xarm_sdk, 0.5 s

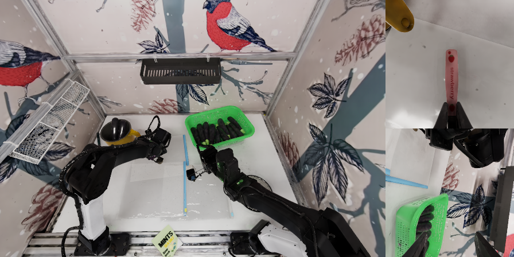R 318 -89 197, 80 52 -32, 23 23 95, 55. L 423 152 40, 51 21 -83, 42 -91 3, 12. Camera -52 -58 795, 64 0 -77, -1 -100 -1
right.set_servo_cartesian([318.5, -89.4, 197.2, 108.4, 3.5, 124.2])
right.set_gripper_position(509)
left.set_servo_cartesian([422.6, 152.4, 40.2, 178.1, -33.4, 26.1])
left.set_gripper_position(107)

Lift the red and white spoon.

right.set_servo_cartesian([318.5, -89.4, 197.3, 108.3, 3.5, 124.2])
left.set_servo_cartesian([416.0, 105.9, 91.7, 168.2, -37.5, 3.5])
left.set_gripper_position(43)
